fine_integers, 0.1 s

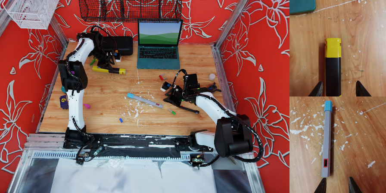R 243 -153 88, 25 66 -71, 94 -34 1, 31. L 465 186 78, -1 -45 -89, -99 12 -5, 49. Camera -154 -33 869, 46 0 -89, 2 -100 1
24326,-15260,8775,-20963,-14829,-8704,3102,46516,18571,7806,18409,-20911,4884,4886

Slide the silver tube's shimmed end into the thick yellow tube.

24318,-15239,8798,-20944,-14826,-8710,3090,46986,19020,6775,18185,-20331,4668,4924
